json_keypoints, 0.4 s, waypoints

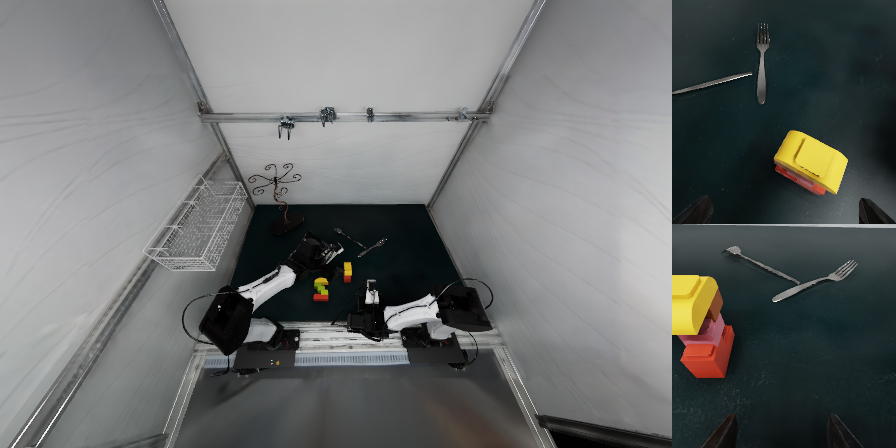R 169 -82 68, 90 0 -43, 0 -100 0, 55. L 272 53 135, 35 -71 -60, -88 -47 4, 92. Camera -133 65 886, 64 -1 -77, -2 -100 0
{"right": {"points": [60.0, -81.9, 119.2, 168.7, -44.8, 68.1, 168.5, -119.6, 68.1]}, "left": {"points": [229.7, 138.9, 207.4, 223.0, 26.9, 137.2, 321.5, 79.6, 132.7]}}

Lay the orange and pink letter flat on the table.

{"right": {"points": [60.0, -81.9, 119.1, 168.7, -45.1, 68.1, 168.5, -119.3, 68.1]}, "left": {"points": [259.6, 160.9, 138.0, 212.1, 42.6, 100.9, 325.1, 51.9, 99.7]}}
